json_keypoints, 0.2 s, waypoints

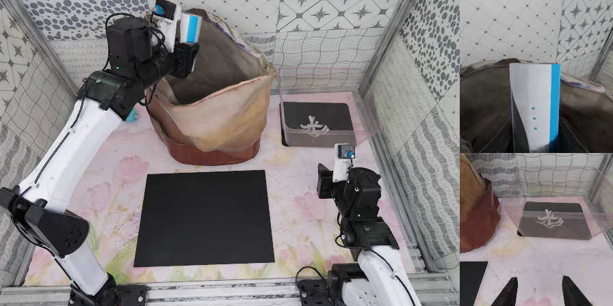R 288 -302 180, 91 1 -42, 1 -100 0, 43. L 486 58 434, 86 -45 -26, -47 -88 -1, 40. Camera -88 -40 850, 54 1 -84, -3 -100 -3
{"right": {"points": [179.2, -302.6, 230.8, 287.8, -270.3, 180.1, 288.2, -333.2, 180.0]}, "left": {"points": [383.1, 112.3, 464.9, 471.7, 31.6, 434.0, 499.9, 84.9, 434.6]}}

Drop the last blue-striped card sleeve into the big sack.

{"right": {"points": [179.2, -302.5, 230.8, 287.7, -269.5, 180.1, 288.3, -333.1, 180.0]}, "left": {"points": [384.1, 109.5, 467.3, 475.6, 29.9, 443.2, 502.5, 83.0, 443.7]}}
